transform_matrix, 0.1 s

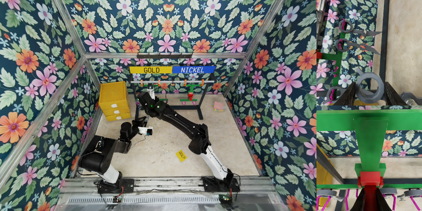R 472 105 251, 90 0 -43, 0 -100 -1, 16. L 371 150 130, 80 -57 -19, -28 -8 -96, 40. Camera -117 68 886, 63 -1 -77, -1 -100 0
right matrix: 0.433 -0.001 0.901 0.472 -0.009 -1.000 0.003 0.105 0.901 -0.009 -0.433 0.251; gripper: 0.016
left matrix: -0.527 -0.279 0.803 0.371 -0.820 -0.081 -0.567 0.150 0.223 -0.957 -0.186 0.130; gripper: 0.040

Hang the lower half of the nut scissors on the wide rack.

right matrix: 0.437 0.005 0.899 0.473 -0.001 -1.000 0.006 0.106 0.899 -0.004 -0.437 0.248; gripper: 0.002
left matrix: -0.520 0.003 0.854 0.402 -0.840 -0.186 -0.510 0.148 0.157 -0.983 0.099 0.187; gripper: 0.028
